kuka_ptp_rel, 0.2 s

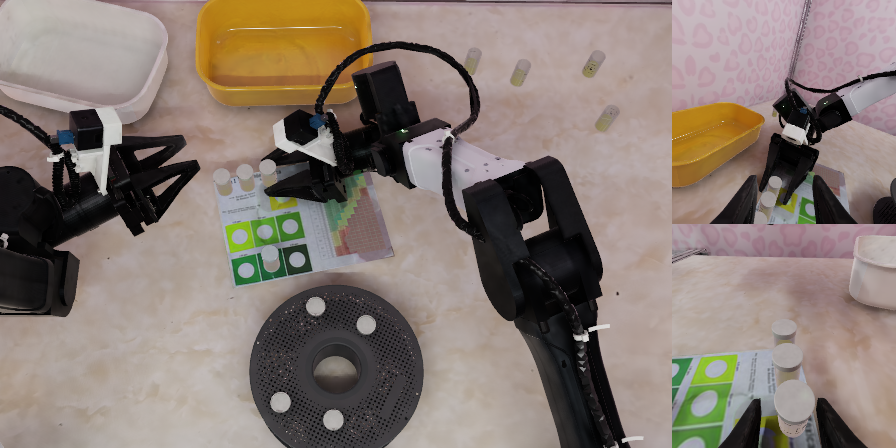R joints 23 149 105 -6 -66 -48, 446 57 22, -14 94 -31, 99 14 -1, 41. L joints 0 117 39 83 61 -17, 406 154 150, 48 -87 3, -86 -46 23, 42. Camera 20 -6 877, 38 -2 -92, -1 -100 2

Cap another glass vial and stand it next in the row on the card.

R: PTP_REL {A1 -0.25, A2 -4.81, A3 -3.78, A4 -1.03, A5 1.75, A6 1.65}
R: GRIP(41.9)
L: GRIP(41.7)
